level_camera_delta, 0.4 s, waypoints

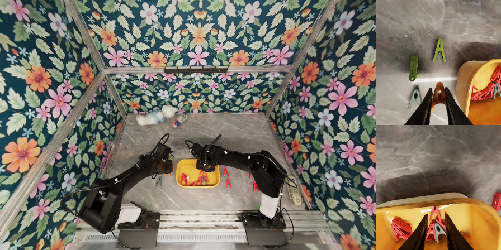R 85 851 374, -2 97 22, 98 6 -17, 31. L -129 837 358, 16 95 28, 98 -18 3, 22. Camera 904, -1 77 63, 100 1 0

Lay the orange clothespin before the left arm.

R492498505503501500501 L504545511491504505490
